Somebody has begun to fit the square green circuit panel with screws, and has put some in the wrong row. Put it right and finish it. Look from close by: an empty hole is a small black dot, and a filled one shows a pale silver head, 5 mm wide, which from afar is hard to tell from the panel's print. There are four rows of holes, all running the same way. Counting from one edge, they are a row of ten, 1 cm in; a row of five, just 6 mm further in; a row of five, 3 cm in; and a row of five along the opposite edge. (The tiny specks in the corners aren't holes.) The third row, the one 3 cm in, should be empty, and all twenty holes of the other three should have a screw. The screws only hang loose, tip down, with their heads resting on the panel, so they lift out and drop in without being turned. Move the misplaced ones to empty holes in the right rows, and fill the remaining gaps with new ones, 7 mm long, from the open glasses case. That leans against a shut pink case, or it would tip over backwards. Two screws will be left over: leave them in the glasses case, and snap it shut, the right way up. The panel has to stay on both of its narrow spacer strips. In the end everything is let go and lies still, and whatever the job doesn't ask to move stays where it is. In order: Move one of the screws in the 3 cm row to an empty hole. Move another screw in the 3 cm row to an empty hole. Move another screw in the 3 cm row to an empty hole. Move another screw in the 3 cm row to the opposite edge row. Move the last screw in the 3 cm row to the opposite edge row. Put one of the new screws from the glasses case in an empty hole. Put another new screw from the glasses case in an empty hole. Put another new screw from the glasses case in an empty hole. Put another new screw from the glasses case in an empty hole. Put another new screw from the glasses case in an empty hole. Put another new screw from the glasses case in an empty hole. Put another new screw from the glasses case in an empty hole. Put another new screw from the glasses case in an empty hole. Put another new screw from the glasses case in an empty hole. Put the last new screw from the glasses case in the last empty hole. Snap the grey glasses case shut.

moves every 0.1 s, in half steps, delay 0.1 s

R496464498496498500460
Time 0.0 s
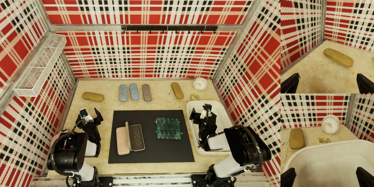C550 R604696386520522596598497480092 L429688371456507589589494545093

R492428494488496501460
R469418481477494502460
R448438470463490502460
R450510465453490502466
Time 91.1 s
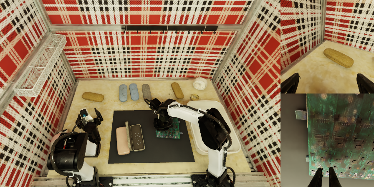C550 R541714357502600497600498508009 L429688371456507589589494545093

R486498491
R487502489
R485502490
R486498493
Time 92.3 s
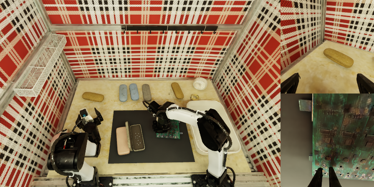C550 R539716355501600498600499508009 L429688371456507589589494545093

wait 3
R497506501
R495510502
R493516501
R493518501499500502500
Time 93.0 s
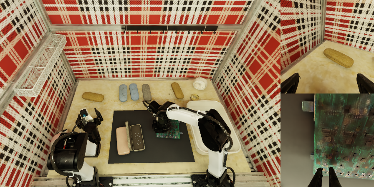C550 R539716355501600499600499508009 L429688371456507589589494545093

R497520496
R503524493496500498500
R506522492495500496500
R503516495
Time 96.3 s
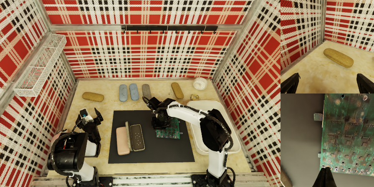C550 R536709360497600502600503505000 L429688371456507589589494545093

R500500500500500500500
R502500481
R487468514508500506500
R492476512506500505500
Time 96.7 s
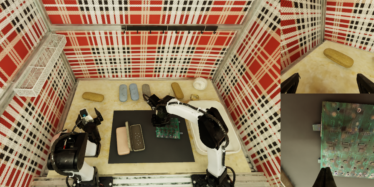C550 R536710362498600501600502504000 L429688371456507589589494545093

R501486503
R501486503
R501486503
R508488488500498500510
R513492473498496499510
R516500463497494496506
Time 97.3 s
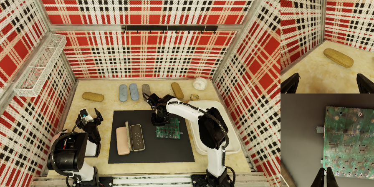C550 R536709363497600502600503504006 L429688371456507589589494545093

R517504460497494496500
R510504465498492499500
R507504468498492499500
R503498479500494500500
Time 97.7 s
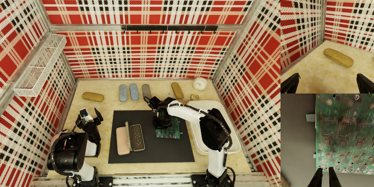C550 R539711358500600498600500505009 L429688371456507589589494545093

R498500486502494501500
R497504488502494501500
R497510488
R498512486
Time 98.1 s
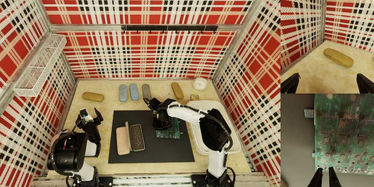C550 R539712357500600498600500506009 L429688371456507589589494545093

R497510488
R499506488
R498502490
R500502491
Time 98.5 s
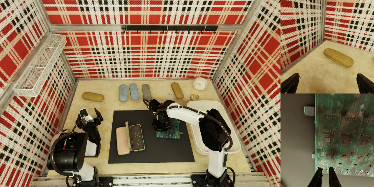C550 R539714356500600499600500506009 L429688371456507589589494545093

R500502491
R503502490
R502500492
R500496496
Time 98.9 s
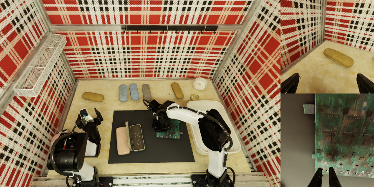C550 R539715355501600498600499507009 L429688371456507589589494545093

R498492499
R500494500
hold
hold
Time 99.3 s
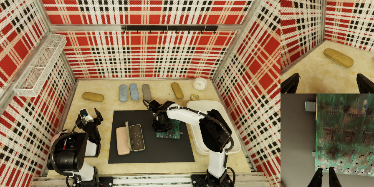C550 R539714355500600499600500508009 L429688371456507589589494545093

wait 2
R498508504
R496514505502500501500
R495520506
R495524506501500503500
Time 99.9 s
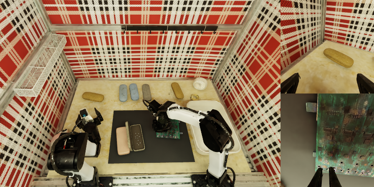C550 R539714355499600499600501508009 L429688371456507589589494545093

R495520506
R499522502498500499500
R504524497495500496500
R504524495495502496500
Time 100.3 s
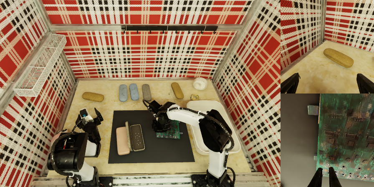C550 R538715356498600501600502508009 L429688371456507589589494545093

R504522495495502496500
R504522495495502496500
R504520497
R504520497
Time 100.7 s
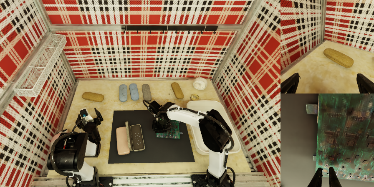C550 R538716355498600501600502508009 L429688371456507589589494545093

R504520497
R502514496
R501508498
hold
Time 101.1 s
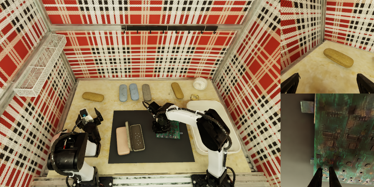C550 R539718355500600499600500508009 L429688371456507589589494545093

hold
hold
hold
R500502500
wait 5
R501504498
hold
hold
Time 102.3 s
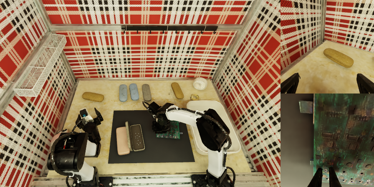C550 R538718355500600499600500508009 L429688371456507589589494545093

hold
hold
R500502500500500500495
R500502500500498500495
R500502500499500502495
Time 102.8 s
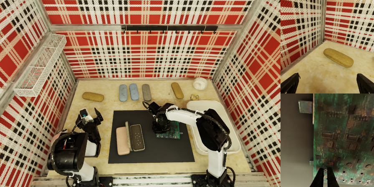C550 R539718355500600499600500508004 L429688371456507589589494545093

hold
hold
hold
R500502500500500500507
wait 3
R500482500503500504500
R500462500504500506500
R501452498505500507500
R500444500507500508500
R500432527505506507500
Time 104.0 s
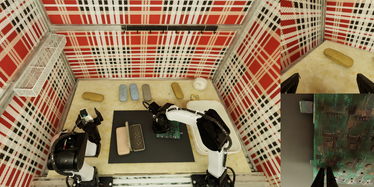C550 R539717355499600500600501508001 L429688371456507589589494545093

R502426552501514503507
R501436554501514503500
R508456566498516499500
R500500500500500500500
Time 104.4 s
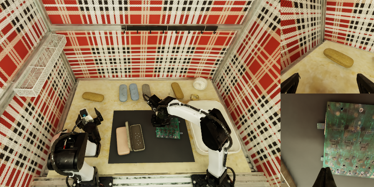C550 R536708362496600503600504504000 L429688371456507589589494545093

R500500500500500500500
R501494494
R495474511506500505500
R493474514506502505500
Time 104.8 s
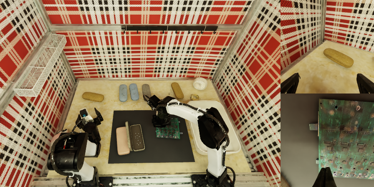C550 R538711361499600500600501503000 L429688371456507589589494545093

R493474514506502505500
R495472511506516505514
R496472509506532505510
R497474505505544504500
R497474501505550504500
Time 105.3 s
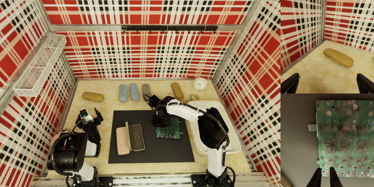C550 R538711361499600500600501492011 L429688371456507589589494545093

R498474499505554503500
R498474495505554503500
R499474493505556503500
R503474490504556502500
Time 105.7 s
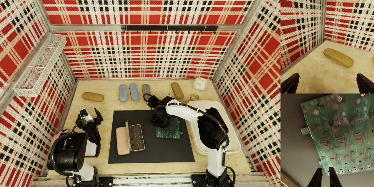C550 R537711361499600501596501471011 L429688371456507589589494545093

R507476490504556502500
R509476486502556501500
R510480485503556499500
R509482486503556499500
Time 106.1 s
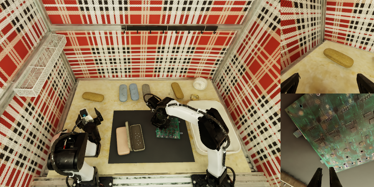C550 R536711360499600501583501444011 L429688371456507589589494545093

R510488485503542499500
R509490486503530499500
R506488492504518500500
R501490498506510501500
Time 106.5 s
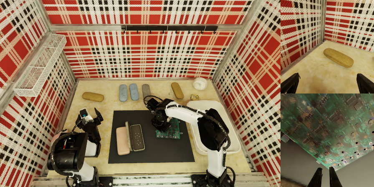C550 R537712357501600499572499431011 L429688371456507589589494545093

R500492500505504503500
R502496501505502503500
R502492501506502501500
R502488501506502501500
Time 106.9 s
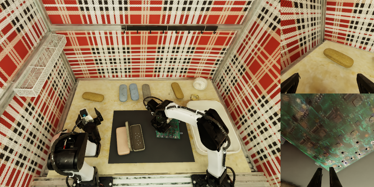C550 R537714357501600500570499429011 L429688371456507589589494545093

R501484503
R504484502
R504484502
R506484501
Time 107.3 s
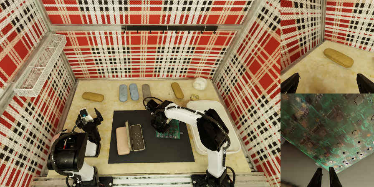C550 R536714357500600500570500429011 L429688371456507589589494545093

R504484500
R502486501
R502492501
hold
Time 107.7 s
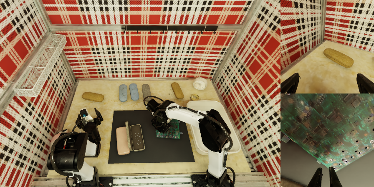C550 R537712357500600503570502428011 L429688371456507589589494545093

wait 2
R503502493496498500500
R503504490493498501500
R504510487493498501500
R505514485490498502500
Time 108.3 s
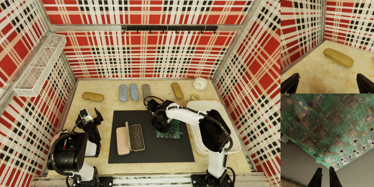C550 R537712357501600502570501428011 L429688371456507589589494545093

R502514486490498502500
R500516491492498503500
R498518495494498504500
R500522496494498504500
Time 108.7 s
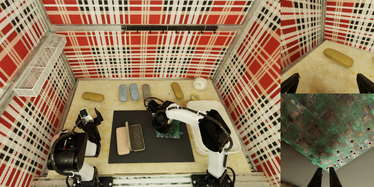C550 R538714355502600500570499428011 L429688371456507589589494545093

R498520499494498504500
R496516500496498505500
R496514500496498505500
R496514500496498505500
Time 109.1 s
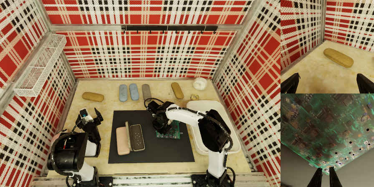C550 R538714355502600500570499429011 L429688371456507589589494545093

R496512500496498505500
R496512500496498505500
R496512498496498503500
R498510499
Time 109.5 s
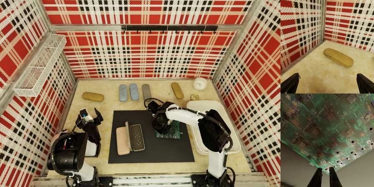C550 R537715355500600499571500430011 L429688371456507589589494545093

R500510500
R502508501
R502508501
R502504501
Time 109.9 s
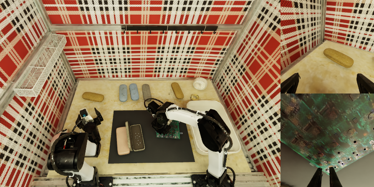C550 R537716355499600498571499430011 L429688371456507589589494545093

hold
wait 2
R501504503
R499510506
R498514508501500503500
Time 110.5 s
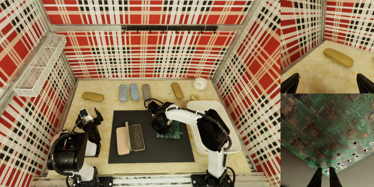C550 R537716355500600498571499430011 L429688371456507589589494545093

R497512507
R499510502
R501510498498498499500
R503508495
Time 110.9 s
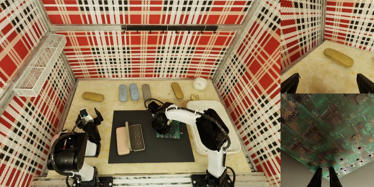C550 R537718356499600498571499430011 L429688371456507589589494545093

R502506496
R501504498
R501504498
R501504498
R501504498
R501504498
R501504498
R501504498
hold
R501504498500500500495
R501502498500500500495
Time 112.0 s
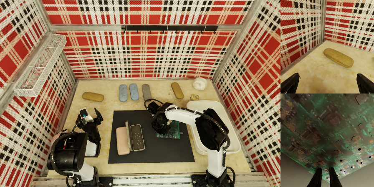C550 R537718356499600498571499430009 L429688371456507589589494545093

R503504495498502499495
R502504496
R502504496
R502504496
R502504496498502499507
R502504496
R502504496
R502502496
R502504496
R502504496
R502502496
R502504496
R502502496
R502492496502502501500
R502478496
R502468496505502504500
R502456496506502505500
R503458495506502505500
R502458496506502505500
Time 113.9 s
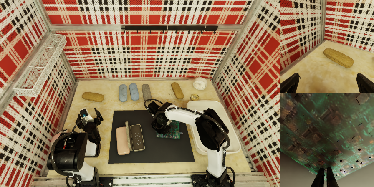C550 R538718356499600498572499430003 L429688371456507589589494545093

R501460498506502505500
R499462502508500506500
R498462504508502506500
R496462503508502506500
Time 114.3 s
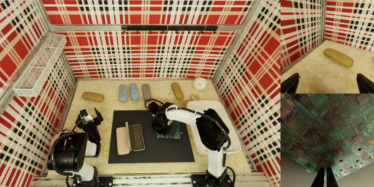C550 R538717355499600497572498430003 L429688371456507589589494545093

R496464503508502506500
R499478502505500503500
R500492500
hold
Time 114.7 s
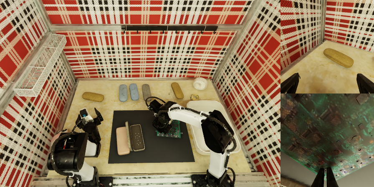C550 R538713355496600500571503430003 L429688371456507589589494545093

R502504501
R501504503
R501504503
R501504503
R501504503
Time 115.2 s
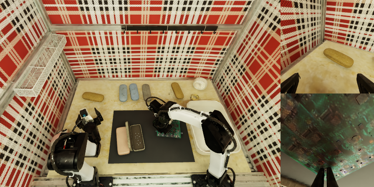C550 R538712355496600500571503430003 L429688371456507589589494545093

R501504503
R501504503500500500507
R499504502
R497504501
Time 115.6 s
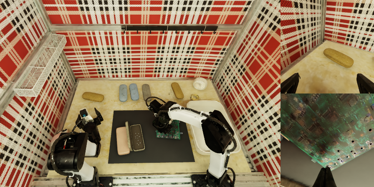C550 R538712355497600501571503430000 L429688371456507589589494545093

R500500500
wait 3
R498500499498500499514
R499502497497502496510
R499506497495502496500
R498512499495504496500
R498516499497504496500
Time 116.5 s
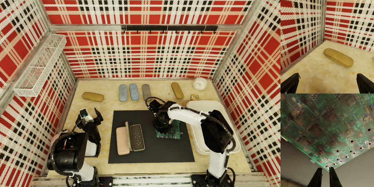C550 R538713355498600499571501429011 L429688371456507589589494545093

R496518498
R496514500
R496512500
R496510500
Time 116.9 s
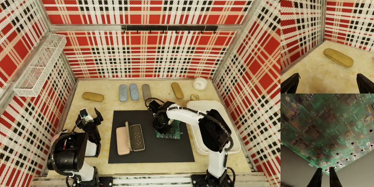C550 R538715355499600498570499429011 L429688371456507589589494545093

R496508500
R496508498
R498508499
R498506499
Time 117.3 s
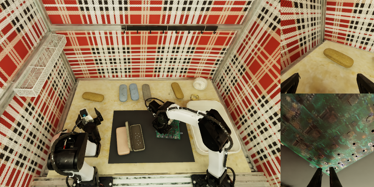C550 R538715355499600499570500428011 L429688371456507589589494545093

R499504497
R500504496
R500502496
hold
